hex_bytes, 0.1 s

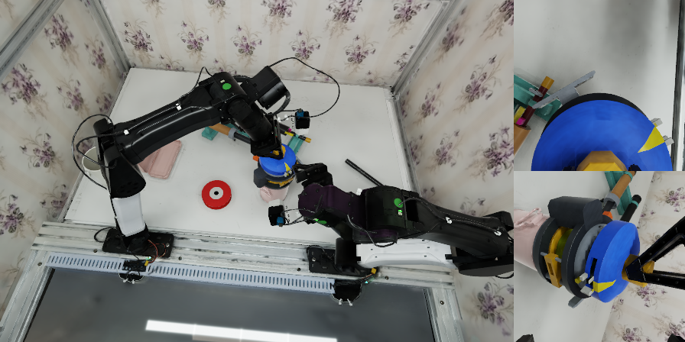R 114 573 297, -36 57 74, -25 -82 51, 76. L 69 595 402, 52 85 -3, 4 -6 -100, 30. Camera 839, 2 87 50, 100 -2 0

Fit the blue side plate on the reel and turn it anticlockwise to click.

80080080080080080016E7EE800819800800800C9A
